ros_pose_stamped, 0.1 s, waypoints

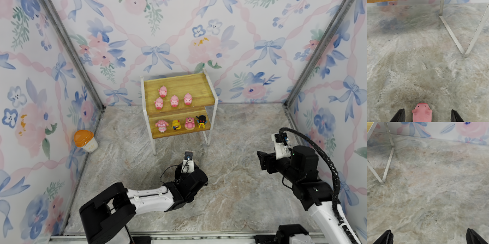R 297 -267 214, 83 17 -53, 20 -98 0, 71. L 302 50 104, 89 -8 -46, -10 -100 -1, 46. Camera -79 63 907, 61 1 -79, -1 -100 -2
right_pose: {position: {x: 0.2966, y: -0.2666, z: 0.2144}, orientation: {x: -0.870, y: -0.090, z: -0.482, w: 0.049}}
right_gripper: {position: 0.0711}
left_pose: {position: {x: 0.3020, y: 0.0496, z: 0.1041}, orientation: {x: 0.852, y: -0.044, z: 0.521, w: 0.019}}
left_gripper: {position: 0.0463}

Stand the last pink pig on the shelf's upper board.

right_pose: {position: {x: 0.2963, y: -0.2664, z: 0.2139}, orientation: {x: -0.871, y: -0.093, z: -0.480, w: 0.051}}
right_gripper: {position: 0.0700}
left_pose: {position: {x: 0.2537, y: 0.0581, z: 0.0805}, orientation: {x: 0.863, y: -0.021, z: 0.505, w: 0.025}}
left_gripper: {position: 0.0456}
